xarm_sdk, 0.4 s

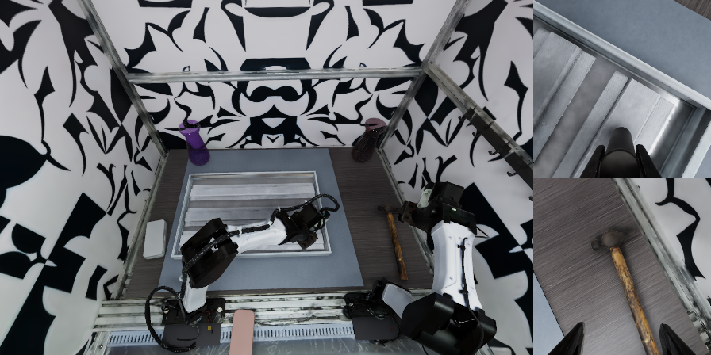R 235 -435 185, 44 -25 -87, -49 -87 0, 59. L 233 -99 65, 26 -43 -87, -87 -50 -1, 23. Camera -101 72 880, 60 -2 -80, -3 -100 0
right.set_servo_cartesian([234.7, -435.0, 184.5, 179.8, -30.0, -29.1])
right.set_gripper_position(551)
left.set_servo_cartesian([232.5, -99.1, 65.3, -179.0, -29.9, -60.5])
left.set_gripper_position(219)

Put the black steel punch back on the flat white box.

right.set_gripper_position(555)
left.set_servo_cartesian([233.2, -79.0, 109.1, -179.0, -29.6, -51.9])
left.set_gripper_position(92)
